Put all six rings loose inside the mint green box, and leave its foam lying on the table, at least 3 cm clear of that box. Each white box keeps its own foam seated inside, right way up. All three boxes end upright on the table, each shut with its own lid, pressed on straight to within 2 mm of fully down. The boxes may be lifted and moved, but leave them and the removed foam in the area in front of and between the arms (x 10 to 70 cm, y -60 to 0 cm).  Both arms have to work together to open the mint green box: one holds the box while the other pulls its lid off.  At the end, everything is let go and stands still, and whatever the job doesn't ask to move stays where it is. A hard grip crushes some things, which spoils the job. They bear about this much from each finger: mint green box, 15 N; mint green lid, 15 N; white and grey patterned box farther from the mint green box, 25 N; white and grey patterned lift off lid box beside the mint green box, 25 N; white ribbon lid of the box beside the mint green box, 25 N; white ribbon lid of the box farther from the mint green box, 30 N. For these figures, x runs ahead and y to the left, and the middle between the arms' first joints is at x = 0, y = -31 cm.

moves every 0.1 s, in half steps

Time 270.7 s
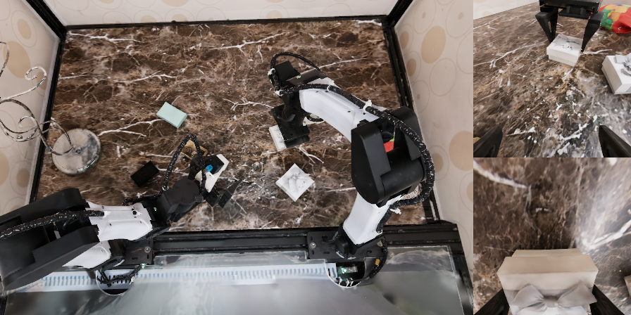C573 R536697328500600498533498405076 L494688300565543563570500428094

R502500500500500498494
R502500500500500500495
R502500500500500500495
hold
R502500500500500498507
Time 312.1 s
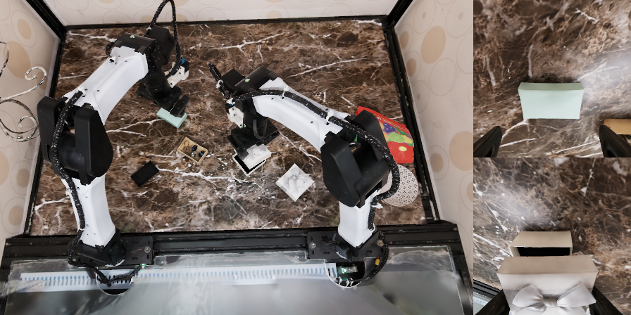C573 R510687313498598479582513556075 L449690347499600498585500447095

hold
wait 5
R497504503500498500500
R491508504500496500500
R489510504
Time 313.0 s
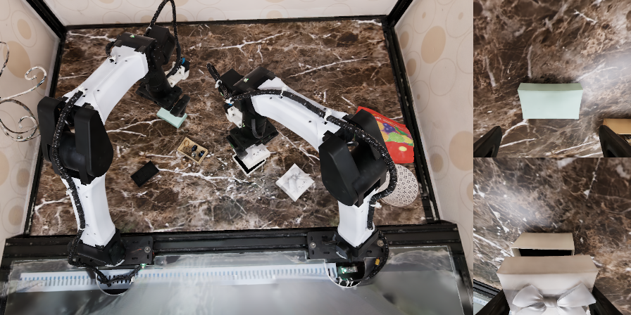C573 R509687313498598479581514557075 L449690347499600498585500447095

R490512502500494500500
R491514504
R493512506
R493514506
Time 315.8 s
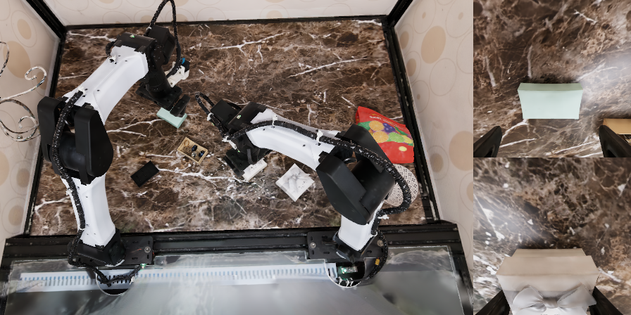C573 R508697307502600496577501564075 L449690347499600498585500447095

R501510506507506503500
R500500500500500500500
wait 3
L498518498
L498534498
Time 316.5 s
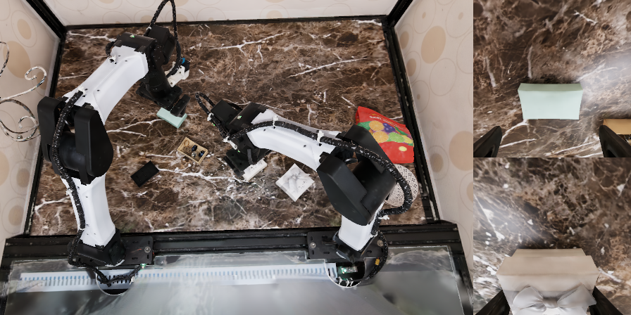C573 R508697307502600496577501564075 L449690347500600499585500447095

L497556497
L496570493
L497564497
L498552500
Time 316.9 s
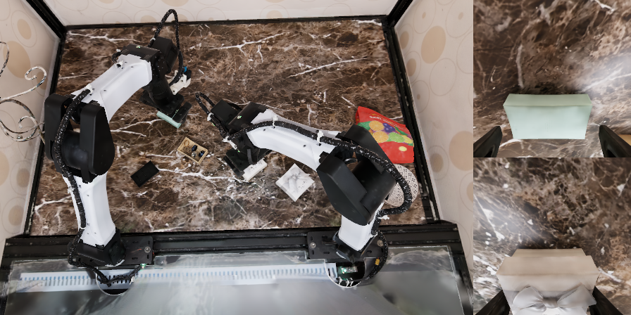C573 R508697307502600496577501564075 L449698346499600497585499447095

L499530504
L498516502
L498510500502500500495
L497510497500500500495
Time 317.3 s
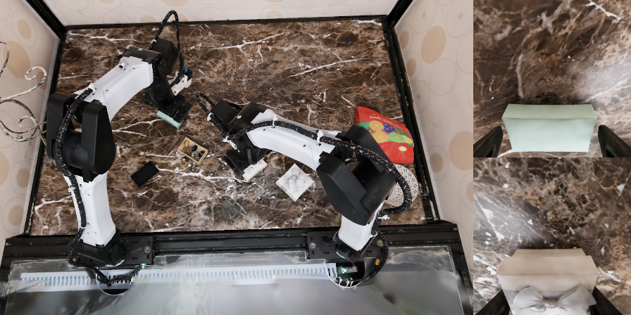C573 R508697307502600496577501564075 L449700347500600499585500447092

L496510493498500500495
L496510493498500500495
L496508493498500500495
L497504497500500500495
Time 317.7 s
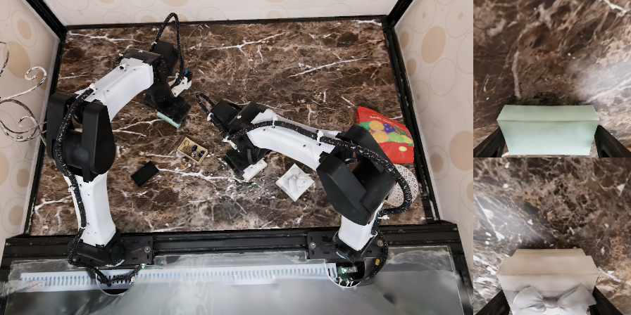C573 R508697307502600496577501564075 L449701346499600498585500447085

L498502500500500500495
L498498502500500500495
hold
hold
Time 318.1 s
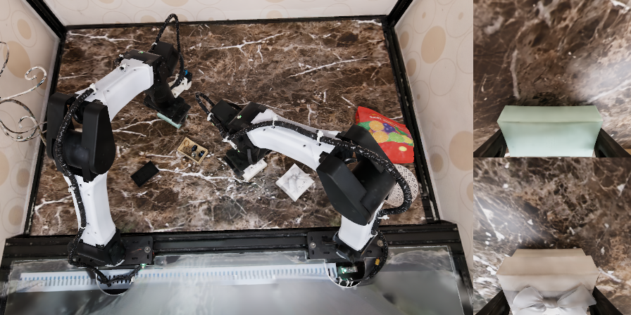C573 R508697307502600496577501564075 L449702346499600498585499447081

hold
hold
hold
hold
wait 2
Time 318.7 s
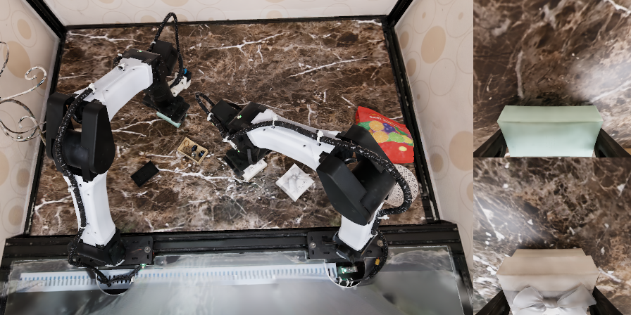C573 R508697307502600496577501564075 L448701347500600499585500448081

hold
L502502498
hold
hold
R500500500500500500516
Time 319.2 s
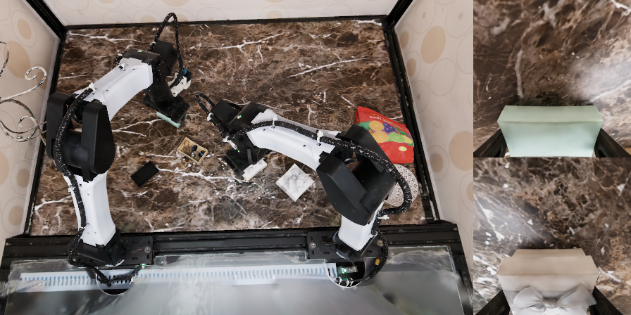C573 R507697307502600496577501564077 L448701347499600498585499448081

R500500500500500500516
R500500500500500500510
hold
R502496500
R502496500
R502476500 L502480498
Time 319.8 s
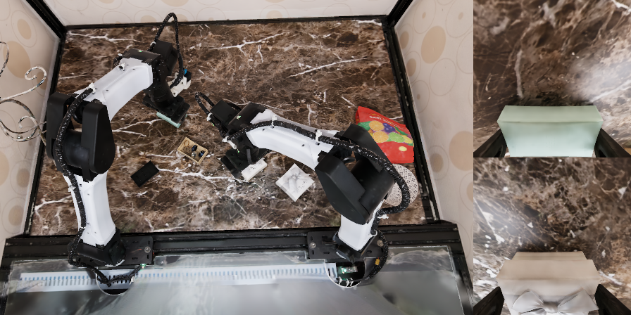C573 R507697307502600497577501564090 L448701347499600498585499448081

R502454500 L502460498
R504438499 L517434474494500499500
R507430496 L530416450487498499500
R531436500500508500500 L553426415482498500500
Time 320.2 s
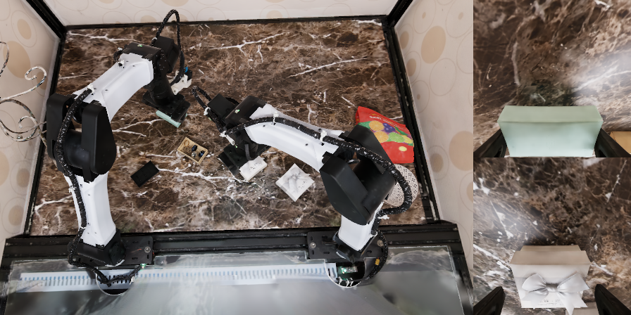C573 R506691308502600496577501564090 L450696344498600494585498447081

R548442506502514502500 L570436389481496498500
R588444520502530502500 L571452384481494496500
R624446534502544500500 L563468384479492496500
R643450535502550498500 L546478408479488496500
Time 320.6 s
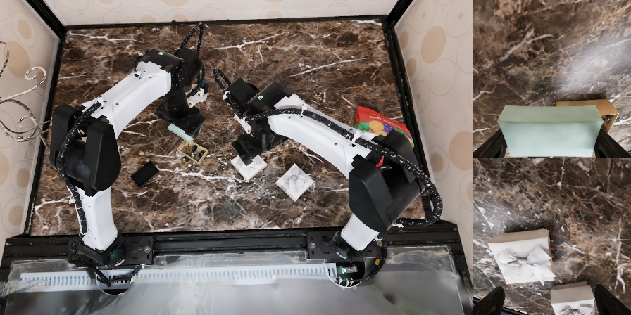C573 R518683313499600499586501552090 L462691328497599484583493445081

R640454531502548498500 L534480423481488498500
R615462520502538498500 L523486444485488497500
R599468513500532498500 L515494454489490498500
R577478506499524496500 L507492468493492497500
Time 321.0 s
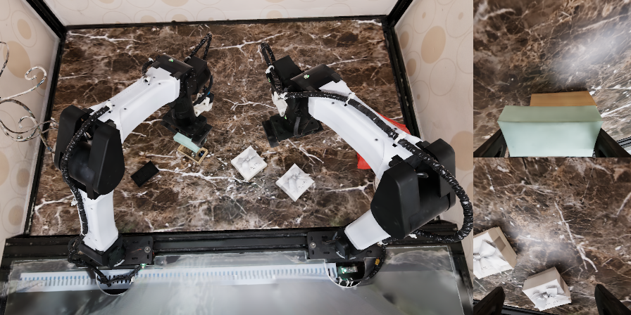C573 R533678319499600500594501534090 L466692322498598478585490448081

R559482499499518496500 L505490476495494497500
R538488494500510498500 L503484485499496496500
R525488493 L503484485
R519490492 L501484485
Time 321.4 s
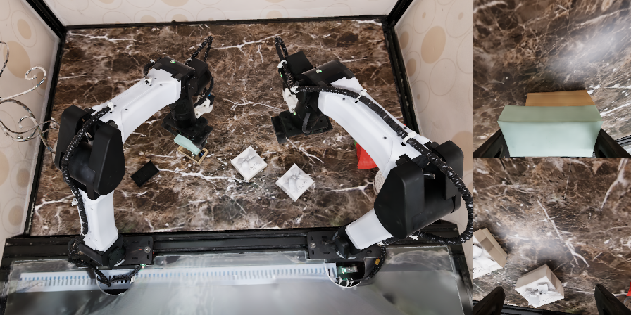C573 R539677320499600499596501527090 L466692321498597476585490449081

R514490491 L501484485
R514492491 L502484489
R514492491 L503488493
R512494491 L503494495
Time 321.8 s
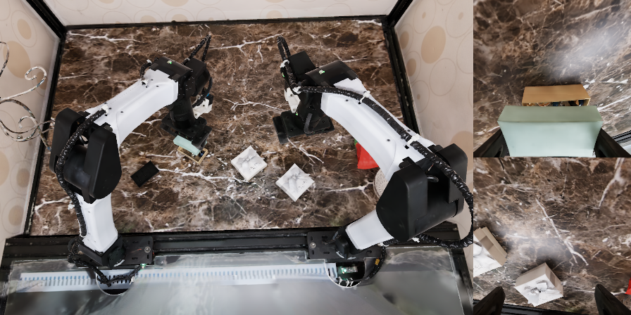C573 R540676319499600500597501526090 L466690320500597477586488450081

R509498494
R505502497
R504502499
hold
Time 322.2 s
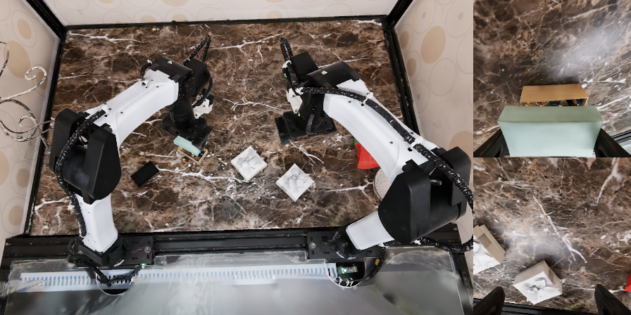C573 R541675319499600500597501526090 L466690320500597477586488450081

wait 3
L500508500
L502514500498504500500
L506518499
L506522501
L504528501
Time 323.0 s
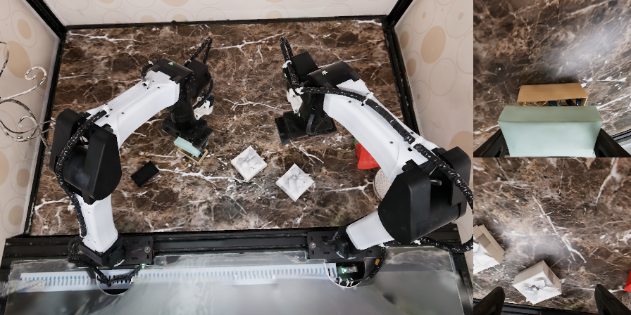C573 R541675319500600500597500526090 L467690319499597476586488450081

L503530503
L503528505
L504522507
L504520509
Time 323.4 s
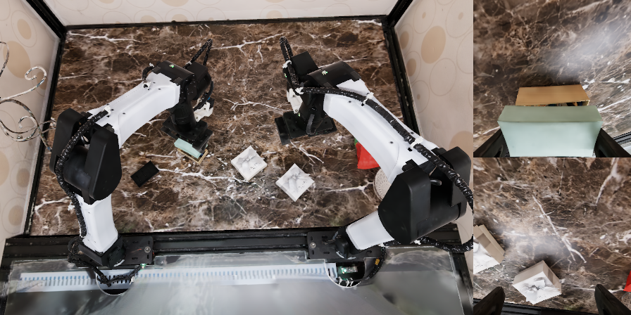C573 R541675319500600500597500526090 L466692318499597476586488450081

L504520507
L504518501
L503518495
L502516489
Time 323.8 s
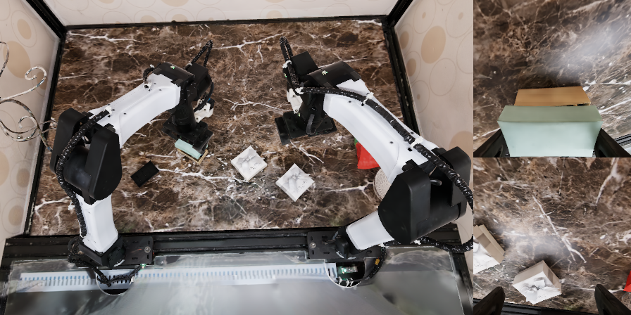C573 R541675319500600500597500526090 L466693318499597476586488450081

L503512487502504500500
L506508489
L507502492505502497500
L508496498509500496500
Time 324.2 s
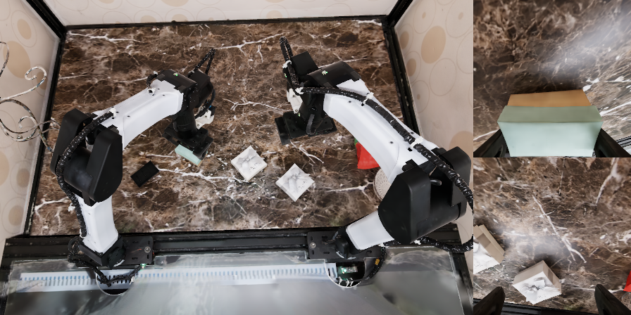C573 R541675319500600500597500526090 L466696315498597475585488448081

L508500498514500497500
L508500498514500497500
L508502500518502498500
L507504505520500498500
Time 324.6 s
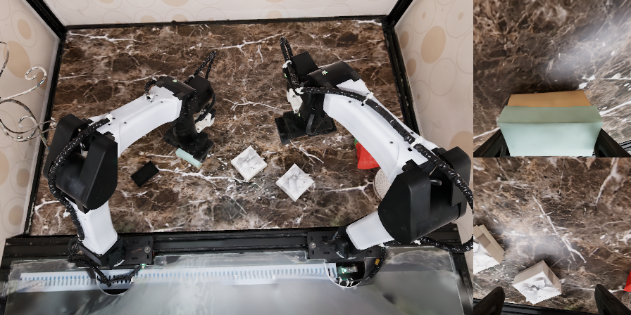C573 R541675319500600500597500526090 L467696313499598478584489448081

L506506507524500499500
L504506509526500498500
L503506512529500500500
L504502518531500500500
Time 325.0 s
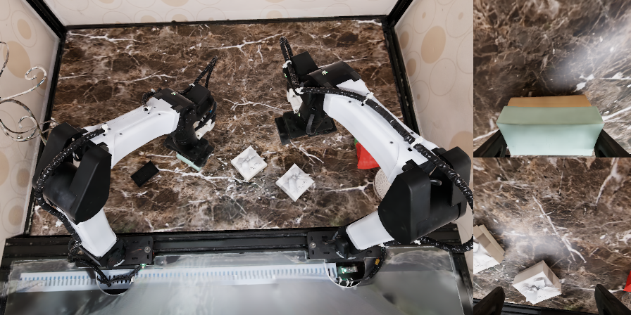C573 R541675319500600500597500526090 L467698311500599488584494446081

L505504522526500498500
L505508522520498500500
L505506522516498499500
L505510522514498499500
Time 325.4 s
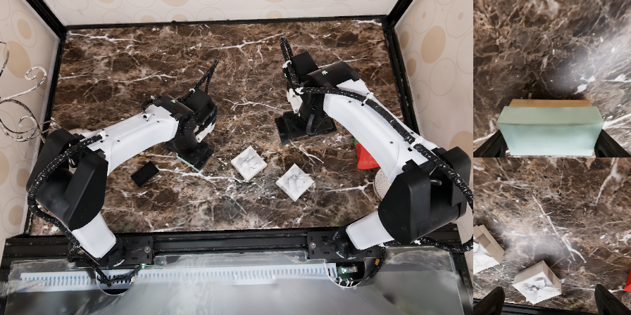C573 R541675319500600500597500526090 L467699311499600493584497445081

L502516520512498499500
L502518520510498500500
L500500500500500500500
hold
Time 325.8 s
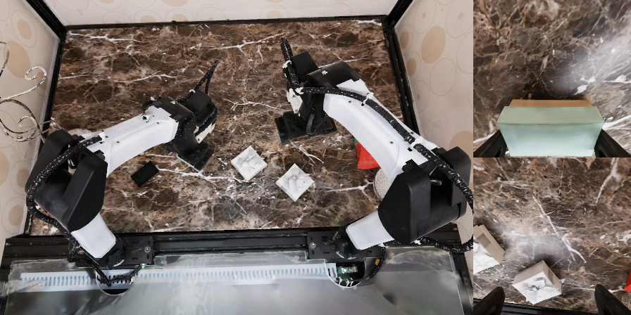C573 R541675319500600500597500526090 L467699311499600494584497446081

hold
L499500504
L499504504506504501500
L498506502512508499500
L498512502512506499500
L499518504510506500500
L499520504504504501500
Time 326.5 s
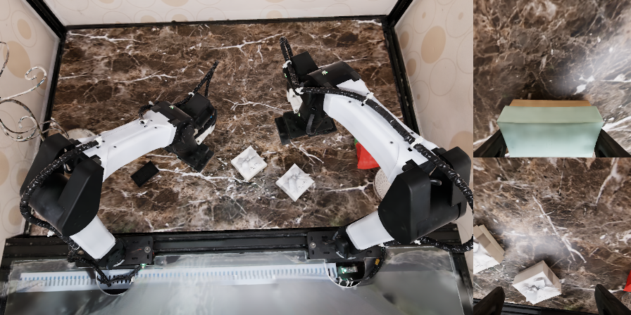C573 R541675319500600500597500526090 L467699310500600498583499444081

L499526504
L498530500
L498532500
L498532500
